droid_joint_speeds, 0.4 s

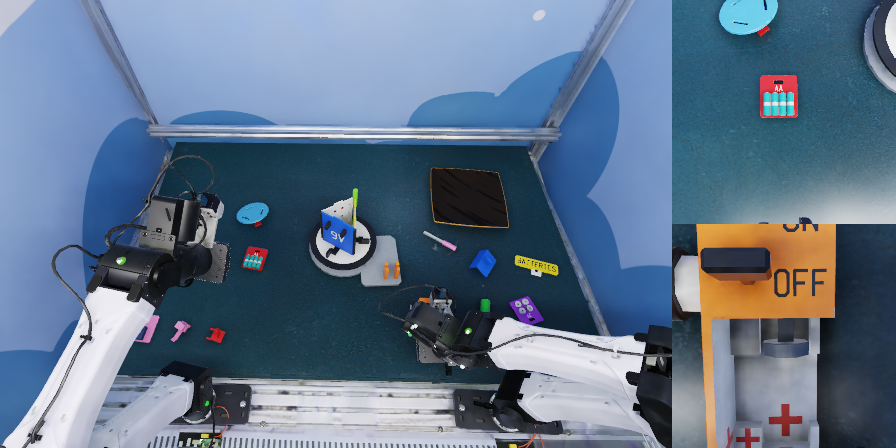R joints 60 66 23 -37 17 56, 133 -182 19, 33 -1 -94, 1 -100 2, 53. L joints -11 52 56 -59 0 -1, 232 263 218, 57 -10 -82, -17 -99 1, 10. Camera -123 27 847, 57 2 -82, 2 -100 0

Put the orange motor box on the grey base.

[-0.52, 0.39, 0.35, -0.29, -0.55, -0.44, 0.43, 0.00, 0.00, 0.00, 0.00, 0.00, 0.00, 0.90]
